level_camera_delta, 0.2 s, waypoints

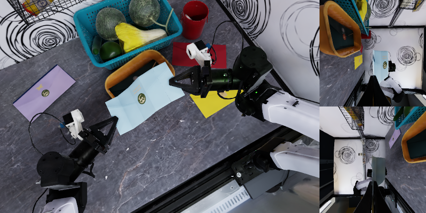R 39 495 221, -100 5 -3, 5 100 -1, 3. L -128 566 132, 61 7 79, 4 -100 5, 3. Camera 743, 0 96 30, 100 0 0

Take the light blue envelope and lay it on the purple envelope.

R500499498500499500497 L500500503500499500497
